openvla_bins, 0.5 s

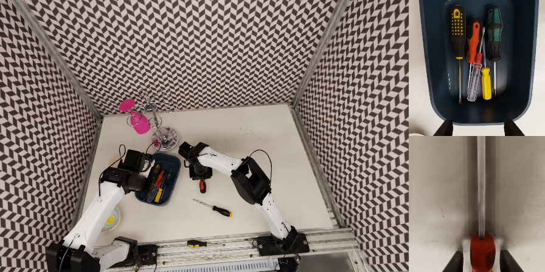R -12 200 1037, 4 55 83, 100 -8 1, 33. L -235 202 890, 11 30 95, 96 21 -18, 49. Camera 993, -3 -55 -84

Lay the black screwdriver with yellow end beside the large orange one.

140 135 93 127 103 89 125 128 128 128 128 128 128 141
